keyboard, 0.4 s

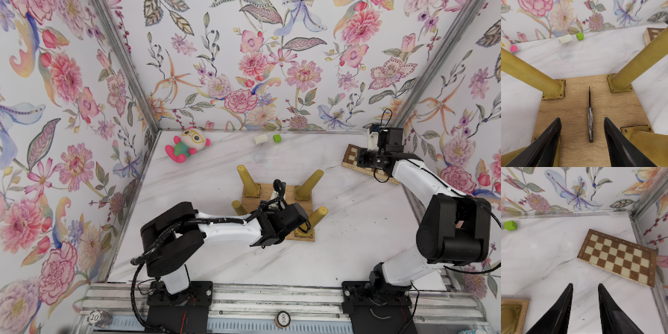R 415 699 582, 6 72 69, 100 0 -9, 36. L 75 745 411, 10 56 82, 98 6 -16, 59. Camera 858, -1 79 61, 100 1 0

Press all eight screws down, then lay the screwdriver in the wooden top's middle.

R> x1 L> a15 r88 w20 k5 q1 l3
